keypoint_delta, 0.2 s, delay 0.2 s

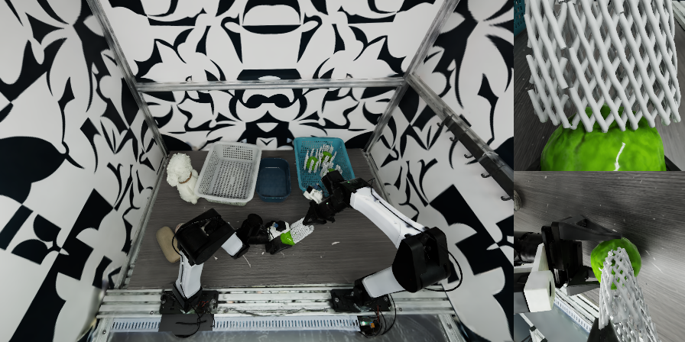R 181 757 364, -60 80 -10, 79 60 11, 3. L 120 866 349, 93 35 12, 14 -1 -99, 67. Camera 907, 0 78 63, 100 0 0

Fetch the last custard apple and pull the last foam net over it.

R500501498504502493493496504 L500501499498501513499501491
